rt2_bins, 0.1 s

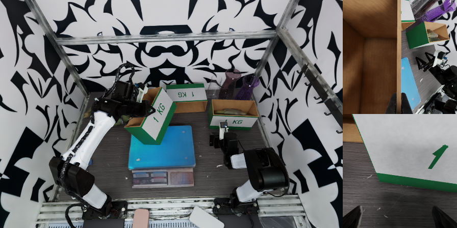R 364 -286 52, 85 1 -52, 5 -100 6, 91. L 370 72 290, 37 -63 -69, -30 -78 55, 4. Camera -117 -9 959, 57 -1 -82, -3 -100 -1

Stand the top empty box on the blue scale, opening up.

0 128 128 128 128 128 128 0 114 121 125 143 121 116 255
